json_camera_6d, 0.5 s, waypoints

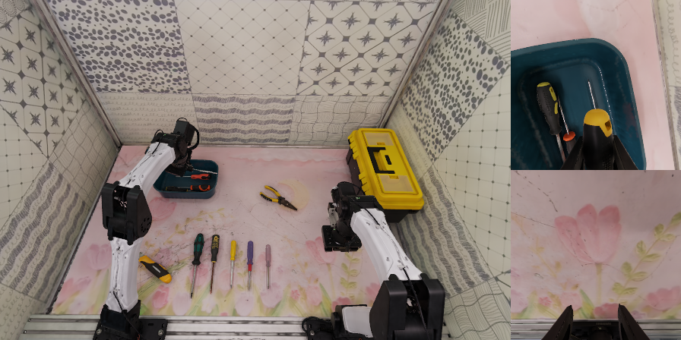R 243 241 823, -1 63 78, 100 1 0, 44. L -290 -12 1018, -26 25 93, 26 -91 32, 26. Camera 902, 1 -63 -78
{"right": {"position": [0.243, 0.241, 0.823], "rotation": [0.005, -0.776, 0.631, 1.000, 0.010, 0.004], "gripper": 0.044}, "left": {"position": [-0.290, -0.012, 1.018], "rotation": [-0.930, -0.325, -0.172, 0.260, -0.912, 0.316], "gripper": 0.026}}

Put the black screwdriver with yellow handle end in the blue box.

{"right": {"position": [0.243, 0.241, 0.823], "rotation": [0.003, -0.775, 0.632, 1.000, 0.008, 0.005], "gripper": 0.045}, "left": {"position": [-0.323, 0.027, 1.077], "rotation": [-0.916, -0.139, -0.377, 0.023, -0.955, 0.295], "gripper": 0.010}}
